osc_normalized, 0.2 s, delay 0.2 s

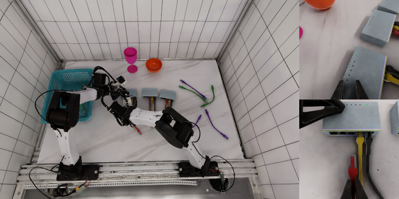R 338 58 32, 64 2 -77, 6 -100 3, 5. L 466 94 38, 35 -73 -59, -90 -43 0, 16. Camera -81 -39 915, 48 -2 -88, -3 -100 1

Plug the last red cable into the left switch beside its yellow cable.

[-0.004, 0.004, -0.003, 0.000, 0.000, 0.000, 1.00, 0.000, 0.000, 0.000, 0.009, -0.001, 0.001, 0.65]
